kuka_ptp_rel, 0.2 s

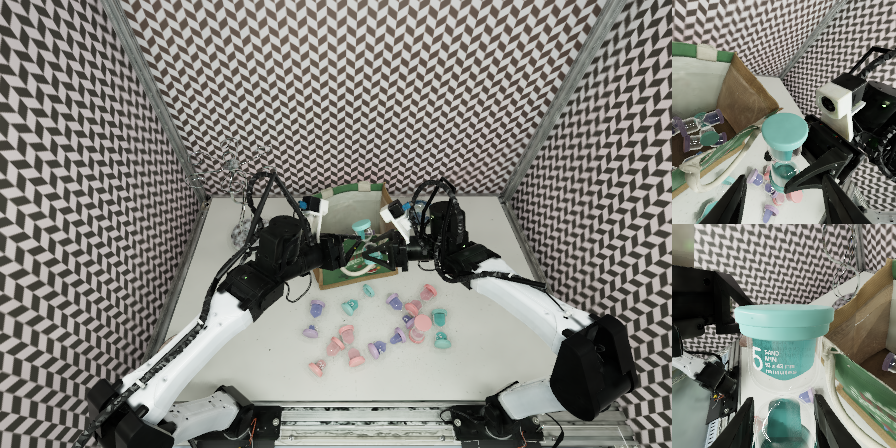R joints 25 85 64 -4 -55 6, 306 -7 275, 12 96 -24, 87 -22 -44, 38. L joints -35 67 65 -15 16 -33, 296 45 328, 59 -75 -31, -50 -64 59, 56. Camera -112 62 883, 63 1 -77, 0 -100 -1

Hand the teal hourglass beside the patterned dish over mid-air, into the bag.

R: PTP_REL {A1 0.00, A2 0.00, A3 0.07, A4 -0.03, A5 0.00, A6 0.00}
R: GRIP(18.2)
L: GRIP(56.3)
